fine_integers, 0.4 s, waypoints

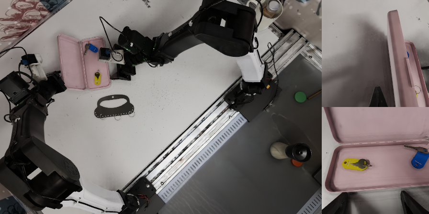R 412 19 13, 48 65 -59, 80 -60 -1, 82. L 506 169 44, 42 -65 -63, -53 -74 42, 0. Camera 86 73 770, 11 -11 -99, -69 -73 0
41174,1884,1314,-22222,-11144,-11206,8241,50608,16931,4389,23396,-5133,8039,0

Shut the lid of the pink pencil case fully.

41159,1874,1315,-22240,-11145,-11152,8250,48895,14356,8233,25506,-7467,10775,0
